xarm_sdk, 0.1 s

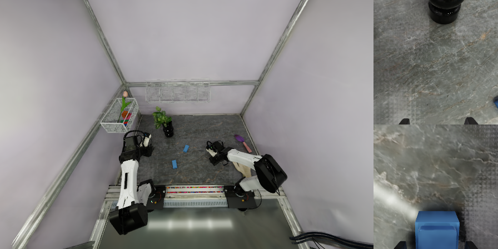R 221 -164 21, 20 14 -97, 56 -83 0, 52. L 249 317 194, 61 -17 -77, -26 -97 1, 48. Camera -117 55 900, 63 0 -78, -1 -100 0
right.set_servo_cartesian([220.8, -164.0, 21.2, 179.9, -14.1, 34.2])
right.set_gripper_position(473)
left.set_servo_cartesian([248.6, 316.7, 193.9, 179.1, -39.2, -14.3])
left.set_gripper_position(434)

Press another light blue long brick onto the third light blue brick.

right.set_servo_cartesian([221.2, -164.2, 21.2, 179.9, -14.2, 34.4])
right.set_gripper_position(154)
left.set_servo_cartesian([248.7, 316.7, 194.1, 179.0, -39.1, -14.2])
left.set_gripper_position(432)
